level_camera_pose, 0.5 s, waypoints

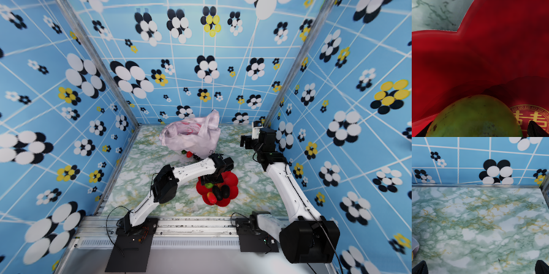R 251 545 444, -1 50 86, 100 0 1, 92. L 22 761 266, -14 99 -1, 97 14 19, 81. Camera 799, 0 77 64, 100 0 0
R563636361499550586600500501092 L506690316486599499597514519081

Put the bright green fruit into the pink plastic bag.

L506690317487599500597513519081
